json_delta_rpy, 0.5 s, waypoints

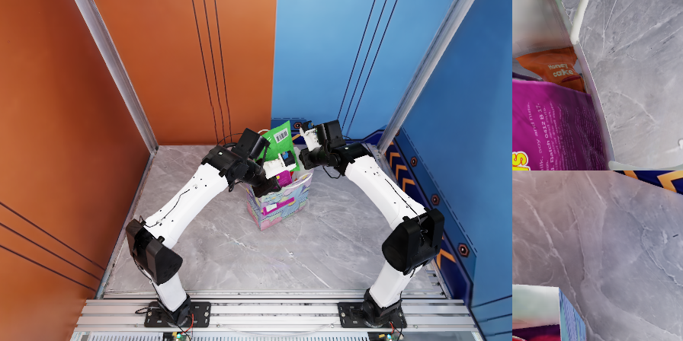R 454 -116 251, 65 28 -70, 41 -91 1, 23. L 305 -4 278, 23 -61 -76, -95 -30 -5, 22. Camera -138 51 879, 64 1 -77, 0 -100 -1

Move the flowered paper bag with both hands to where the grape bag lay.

{"right": {"position": {"x": -10.0, "y": 6.0, "z": 6.0}, "rotation": {"roll": 0.9, "pitch": 0.4, "yaw": 2.7}, "grip": 0.26}, "left": {"position": {"x": 0.0, "y": 2.0, "z": -12.0}, "rotation": {"roll": 2.1, "pitch": 1.7, "yaw": -0.1}}}
